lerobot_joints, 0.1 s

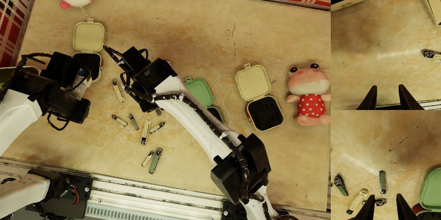R joints 50 135 118 -72 2 15, 303 50 62, 3 2 -100, 56 -83 0, 30. L joints -9 84 54 -61 0 -1, 226 271 78, -3 0 -100, -15 -99 1, 31. Camera 153 -4 750, 18 3 -98, 16 -99 0
{"right_j1.pos": 50.0, "right_j2.pos": 134.6, "right_j3.pos": 118.4, "right_j4.pos": -71.8, "right_j5.pos": 1.7, "right_j6.pos": 14.7, "right_grip.pos": 34, "left_j1.pos": -8.9, "left_j2.pos": 83.9, "left_j3.pos": 54.3, "left_j4.pos": -61.3, "left_j5.pos": 0.3, "left_j6.pos": -0.7, "left_grip.pos": 35}

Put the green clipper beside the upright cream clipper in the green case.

{"right_j1.pos": 49.9, "right_j2.pos": 134.9, "right_j3.pos": 116.9, "right_j4.pos": -72.7, "right_j5.pos": 1.4, "right_j6.pos": 14.1, "right_grip.pos": 34, "left_j1.pos": -8.7, "left_j2.pos": 82.9, "left_j3.pos": 54.1, "left_j4.pos": -61.4, "left_j5.pos": -0.3, "left_j6.pos": -1.1, "left_grip.pos": 34}
